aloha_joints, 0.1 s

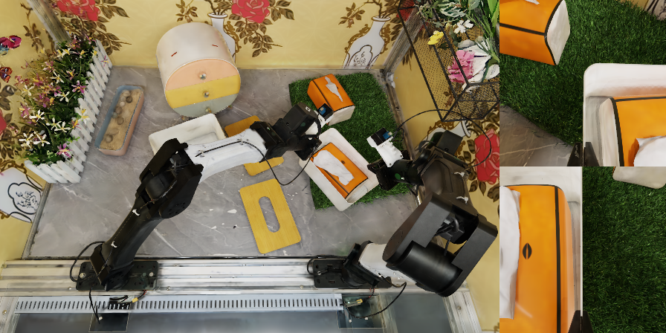R joints -35 78 47 -42 -35 -64, 273 -380 111, 51 34 -79, 57 -82 1, 2. L joints -56 136 112 -17 1 -1, 363 -224 111, 42 -62 -66, -82 -57 2, 2. Camera -103 -20 846, 46 -2 -89, -1 -100 2
[-0.972, 2.378, 1.952, -0.293, 0.016, -0.014, 0.02, -0.609, 1.368, 0.819, -0.741, -0.613, -1.119, 0.02]

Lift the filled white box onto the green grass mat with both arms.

[-0.965, 2.399, 1.957, -0.262, 0.026, 0.012, 0.00, -0.618, 1.408, 0.801, -0.694, -0.637, -1.111, 0.00]
